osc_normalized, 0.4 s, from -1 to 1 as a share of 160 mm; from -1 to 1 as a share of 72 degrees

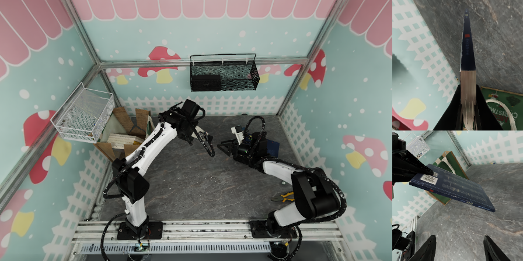R 350 -86 195, 41 89 -20, 69 -44 -57, 56. L 385 65 252, 47 -19 -86, -78 37 -51, 9. Camera -129 47 890, 64 0 -77, -1 -100 0

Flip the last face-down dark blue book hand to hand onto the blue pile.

[0.066, 0.177, -0.147, -0.154, -0.461, 0.035, -0.21, -0.016, 0.009, 0.000, -0.003, 0.000, 0.002, 1.00]
